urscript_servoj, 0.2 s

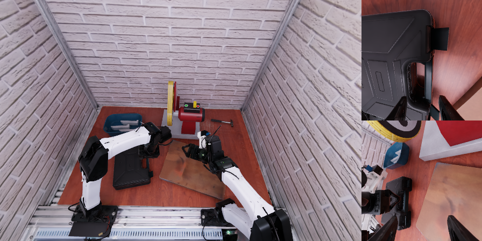R joints 20 58 37 -16 -24 36, 273 -136 175, 55 63 -56, 16 -73 -67, 63. L joints -46 114 94 -80 -14 -58, 266 89 99, 5 28 -96, 21 -94 -26, 42. Camera -132 -80 887, 65 -1 -76, 2 -100 3
servoj([0.3465, 1.0057, 0.6431, -0.2751, -0.4169, 0.6269]) # right
rq_move(73) # right
servoj([-0.7949, 1.9925, 1.6466, -1.3922, -0.2434, -1.0210]) # left
rq_move(136) # left

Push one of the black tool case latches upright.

servoj([0.4128, 1.0500, 0.6368, -0.2058, -0.3609, 0.6659]) # right
rq_move(76) # right
servoj([-0.7064, 1.7379, 1.3613, -1.1812, -0.1674, -0.9308]) # left
